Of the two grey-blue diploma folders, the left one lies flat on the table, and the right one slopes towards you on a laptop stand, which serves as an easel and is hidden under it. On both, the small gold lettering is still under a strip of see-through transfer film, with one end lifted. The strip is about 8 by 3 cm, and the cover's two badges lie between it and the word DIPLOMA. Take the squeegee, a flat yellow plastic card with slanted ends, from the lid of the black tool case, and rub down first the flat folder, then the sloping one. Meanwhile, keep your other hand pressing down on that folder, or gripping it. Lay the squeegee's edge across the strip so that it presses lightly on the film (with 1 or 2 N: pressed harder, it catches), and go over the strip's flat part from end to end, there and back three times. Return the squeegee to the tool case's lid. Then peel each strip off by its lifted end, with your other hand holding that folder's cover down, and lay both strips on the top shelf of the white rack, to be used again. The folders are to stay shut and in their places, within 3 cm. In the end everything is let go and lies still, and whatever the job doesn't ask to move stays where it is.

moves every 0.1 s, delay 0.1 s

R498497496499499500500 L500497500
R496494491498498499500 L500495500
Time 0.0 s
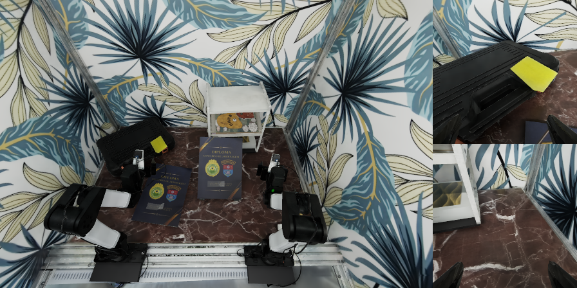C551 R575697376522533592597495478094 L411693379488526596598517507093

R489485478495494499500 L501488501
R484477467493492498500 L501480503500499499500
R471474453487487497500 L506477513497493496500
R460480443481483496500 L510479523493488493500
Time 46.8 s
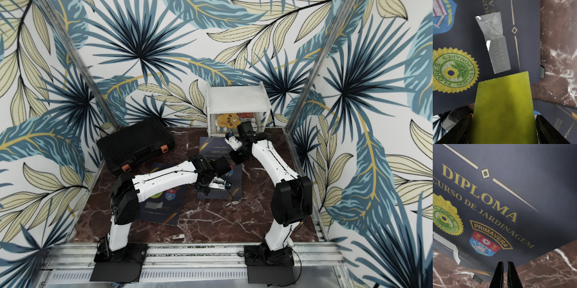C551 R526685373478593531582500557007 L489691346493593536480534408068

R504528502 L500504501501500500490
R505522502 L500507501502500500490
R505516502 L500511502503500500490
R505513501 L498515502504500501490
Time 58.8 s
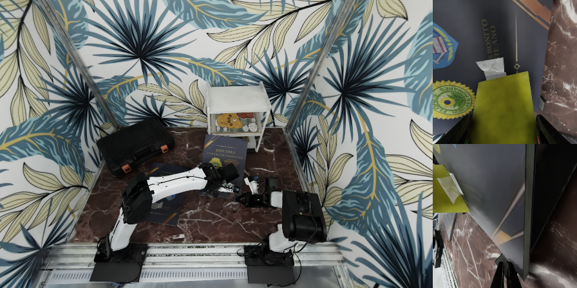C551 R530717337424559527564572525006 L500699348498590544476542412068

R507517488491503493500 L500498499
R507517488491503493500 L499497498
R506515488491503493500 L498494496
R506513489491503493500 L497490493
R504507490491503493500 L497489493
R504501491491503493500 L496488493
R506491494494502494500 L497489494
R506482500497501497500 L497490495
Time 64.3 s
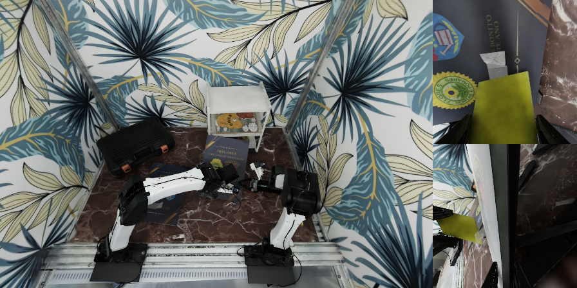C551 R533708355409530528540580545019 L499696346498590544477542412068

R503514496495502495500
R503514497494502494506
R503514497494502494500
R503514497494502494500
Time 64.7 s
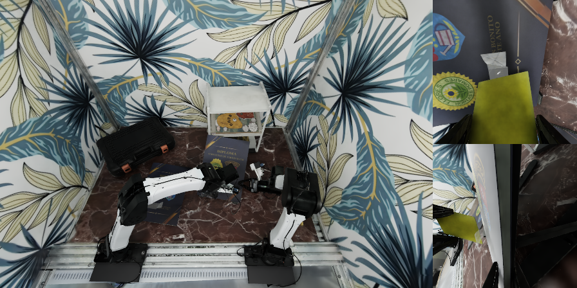C551 R533708354409529528540579546017 L499696346498590544477542412068

R503514497494502494500
R503514497494502494500
R503513497494502495500
R503512497494502495500
R503512497494502495500
R502511498495501495500
R502511499495500495500 L500500501500499500490
R501511501495497495500
R500511503496494495500 L499501502
R498511505497492496500 L499501503
R498511504497490496500 L499502504
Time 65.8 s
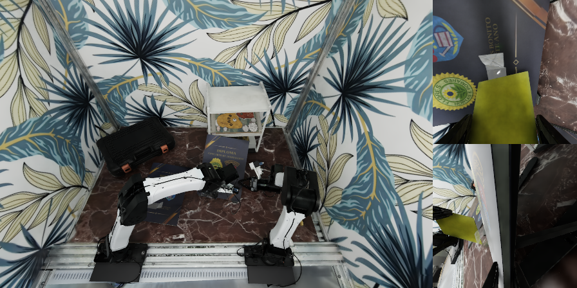C551 R533708356408530525539580546017 L499696346498590544477542412068

R497511502498490497500 L499502503500498501490
R497511501498490497500 L498503503
R498511498498492497500 L499503503
R498511498499493497500 L500503504
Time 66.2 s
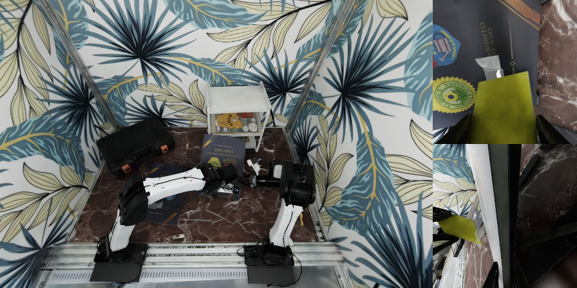C551 R531708358406531517535580548017 L499696346498590544477542412068

R499511497499495497500 L501503503
R500511497499496497500 L501502503
R500511497500497497500 L501502503
R501511498500498497500 L501502503
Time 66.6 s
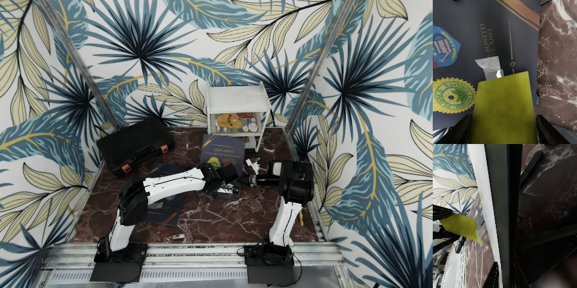C551 R531708358406531514533580549017 L499696346498590544477542412068

R501511498500498497500 L501503503
R501511498499498497500 L501504502
R501511498500498497500 L500505502
R501511498500498497500 L500504501
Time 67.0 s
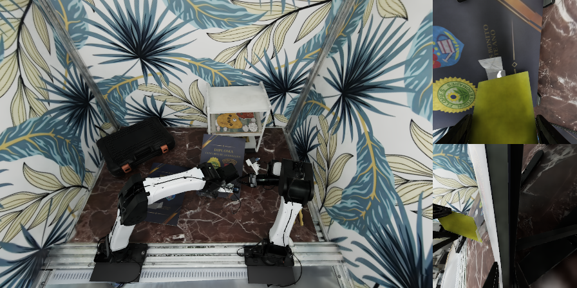C551 R531708358406531514533580549017 L499696347498590544477542412068

R501511499500498497500 L499503501
R501511499499498497500
R501511499499498497500
R501511499500498497500
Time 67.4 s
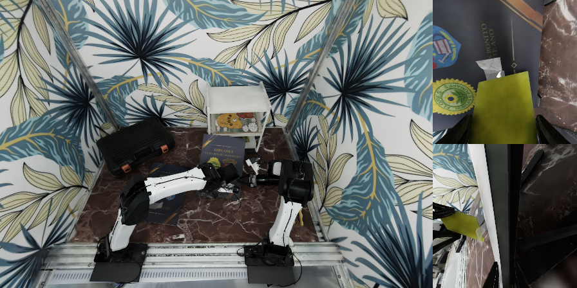C551 R531708358406531513533581549017 L499697347497590544477542412068

R501511499500499497500
R501511499500499497500
R501513498499499496490
R501514498499498495490
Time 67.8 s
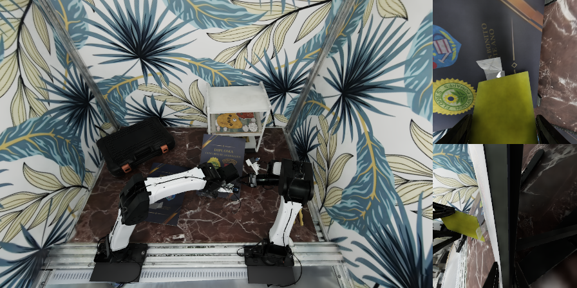C551 R531708358406531513533581549017 L499697347497590544477542412068

R502514498499497495490
R502514497499496495490
R502513497499494496490
R502513496499492496490
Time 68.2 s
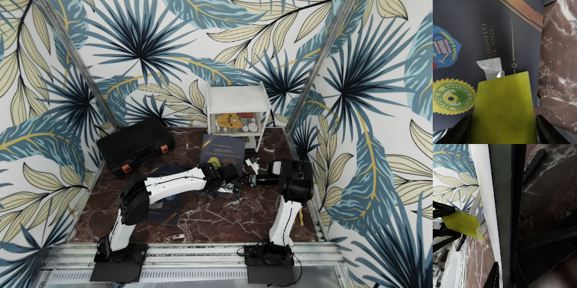C551 R531708358405530512532580550016 L499697347497590544477542412068

R502513495500491496490
R503513494500490496490
R503513493500491495490
R503513492500492495490
